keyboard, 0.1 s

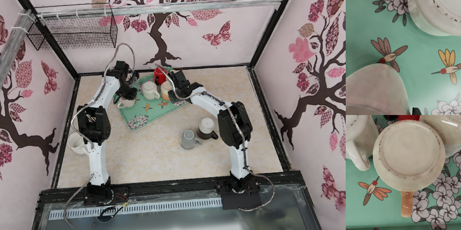R -5 837 599, -27 81 52, 89 0 46, 45. L -244 859 601, 10 97 22, 91 0 -42, 9. Camera 956, -2 87 49, 100 2 0

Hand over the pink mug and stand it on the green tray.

R> x1 L> x9
